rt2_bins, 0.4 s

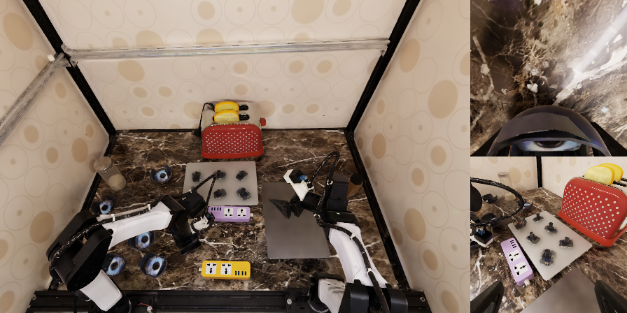R 294 -213 185, 59 74 -31, 78 -62 -1, 93. L 202 115 18, -1 1 -100, -86 -51 1, 79. Camera -110 -72 903, 61 0 -79, -4 -100 -3

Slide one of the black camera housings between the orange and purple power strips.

0 128 128 128 128 128 128 0 128 123 128 127 127 126 67
